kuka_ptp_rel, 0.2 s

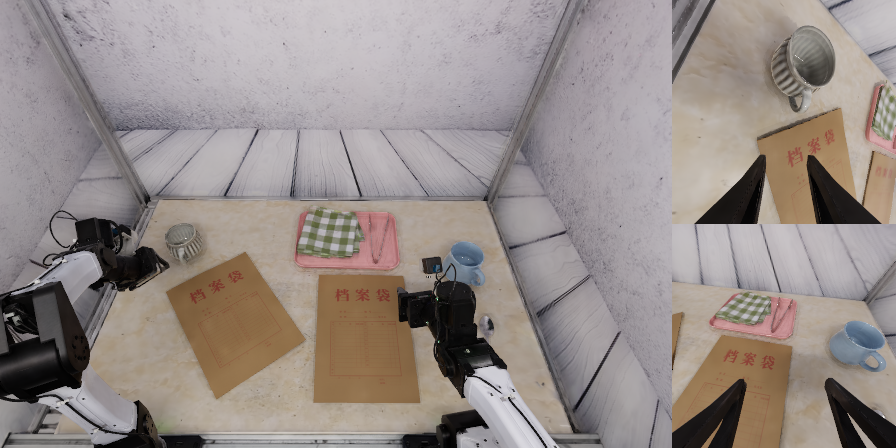R joints 10 47 22 -4 0 0, 297 -255 163, 87 14 -47, 16 -99 1, 80. L joints 20 97 63 -29 23 -12, 391 383 105, 54 -21 -82, 32 -85 43, 40. Camera -149 -67 880, 67 0 -74, 0 -100 0

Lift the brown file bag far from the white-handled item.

R: PTP_REL {A1 3.04, A2 -4.42, A3 2.26, A4 -6.68, A5 -0.11, A6 0.47}
R: GRIP(79.8)
L: PTP_REL {A1 3.03, A2 -4.29, A3 -8.57, A4 5.09, A5 6.45, A6 -3.82}
L: GRIP(39.8)
